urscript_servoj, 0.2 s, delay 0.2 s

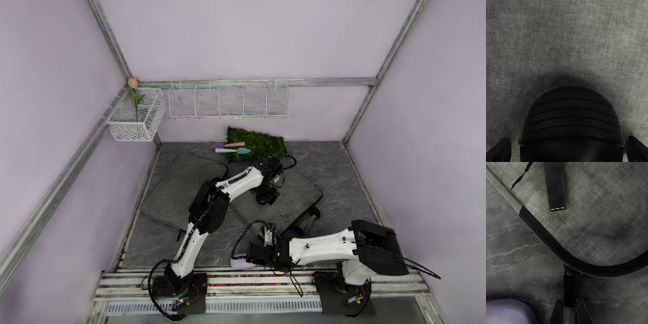R joints 82 93 48 -32 20 84, 104 -19 18, 35 13 -93, -7 -98 -17, 8. L joints -49 128 108 -56 -1 -2, 349 -37 56, 16 -14 -98, -67 -74 0, 88. Camera -119 72 875, 64 -1 -77, -2 -100 0
servoj([1.4385, 1.6298, 0.8344, -0.5648, 0.3419, 1.4706]) # right
rq_move(232) # right
servoj([-0.8517, 2.2257, 1.8774, -0.9857, -0.0235, -0.0371]) # left
rq_move(10) # left

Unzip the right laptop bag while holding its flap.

servoj([1.4082, 1.3987, 0.6288, -0.5926, 0.3740, 1.1498]) # right
rq_move(255) # right
servoj([-0.8539, 2.2653, 1.8549, -1.0122, -0.0297, -0.0398]) # left
rq_move(9) # left
